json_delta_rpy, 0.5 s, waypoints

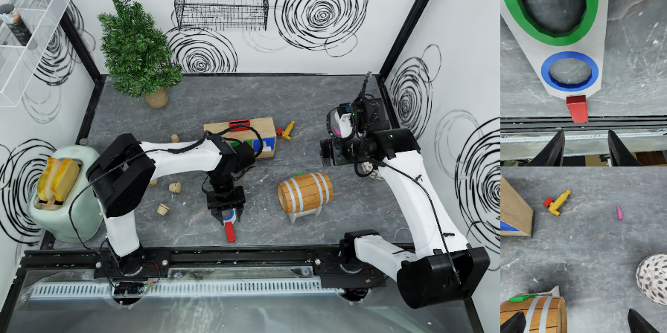R 250 -265 200, 50 8 -86, 15 -99 0, 94. L 114 34 54, -46 -13 -88, 18 -98 5, 41. Camera -199 -8 881, 51 -2 -86, -2 -100 1

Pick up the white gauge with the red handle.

{"right": {"position": {"x": 0.2, "y": 0.1, "z": -0.3}, "rotation": {"roll": 0.1, "pitch": 0.0, "yaw": -0.1}}, "left": {"position": {"x": -7.1, "y": 8.6, "z": -8.6}, "rotation": {"roll": 2.8, "pitch": 2.1, "yaw": 1.9}, "grip": 0.42}}
